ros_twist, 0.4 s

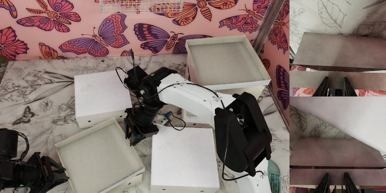R 274 34 101, -25 39 -89, -86 -50 2, 27. L 158 222 104, 30 -57 -77, 87 50 -2, 27. Camera -117 1 803, 62 -1 -78, 0 -100 1

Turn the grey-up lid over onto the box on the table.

right_twist: {linear: {x: -0.067, y: -0.125, z: 0.101}, angular: {x: 0.57, y: 0.13, z: -0.40}}
right_gripper: {position: 0.027}
left_twist: {linear: {x: 0.016, y: -0.097, z: 0.103}, angular: {x: -0.34, y: -0.33, z: -0.48}}
left_gripper: {position: 0.028}
